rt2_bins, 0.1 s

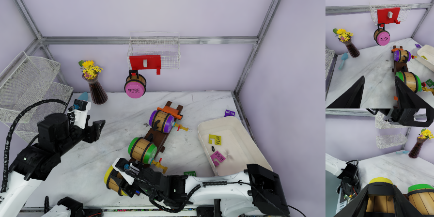R 114 107 231, 45 85 -27, 88 -47 0, 44. L 277 198 330, 85 -32 -43, -35 -94 0, 64. Camera -126 -55 884, 64 -1 -77, -2 -100 0

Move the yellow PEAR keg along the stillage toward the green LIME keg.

0 128 128 126 128 127 127 255 128 128 128 128 128 128 86
